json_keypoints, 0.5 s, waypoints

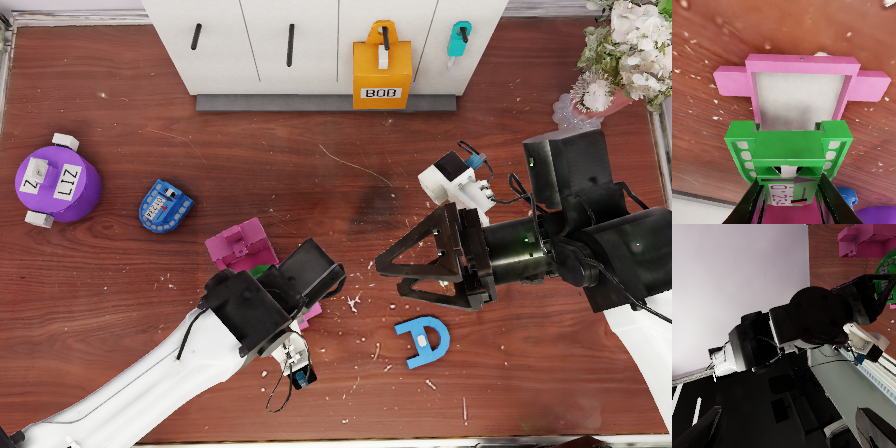R 242 -68 313, -14 95 -29, -14 -31 -94, 90. L 249 90 82, 25 8 -97, -44 90 -4, 33. Camera 159 2 859, 24 -1 -97, -2 -100 1
{"right": {"points": [257.9, -182.0, 348.7, 249.3, -51.4, 364.9, 234.0, -85.6, 261.9]}, "left": {"points": [219.6, 80.8, 198.3, 237.7, 113.9, 81.3, 261.3, 66.0, 83.6]}}

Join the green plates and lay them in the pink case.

{"right": {"points": [257.0, -182.5, 349.6, 250.1, -51.5, 365.6, 235.1, -86.2, 261.8]}, "left": {"points": [216.0, 83.8, 190.6, 239.2, 107.3, 74.8, 247.7, 89.2, 74.5]}}
